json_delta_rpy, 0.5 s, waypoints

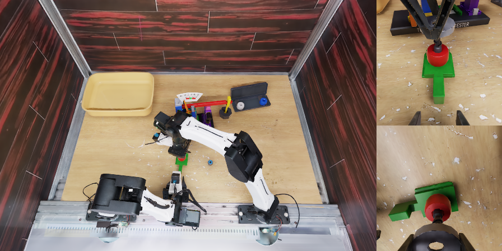R 235 31 84, -1 0 -100, 94 -33 -1, 42. L 132 40 39, 92 -8 -38, -8 -100 1, 35. Camera -137 -15 981, 49 2 -87, 2 -100 -1

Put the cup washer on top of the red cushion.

{"right": {"position": {"x": 0.6, "y": 0.2, "z": -12.7}, "rotation": {"roll": -0.2, "pitch": -0.3, "yaw": -0.1}, "grip": 0.00}, "left": {"position": {"x": 0.0, "y": -0.7, "z": 0.1}, "rotation": {"roll": -0.1, "pitch": 0.2, "yaw": 0.4}, "grip": 0.36}}
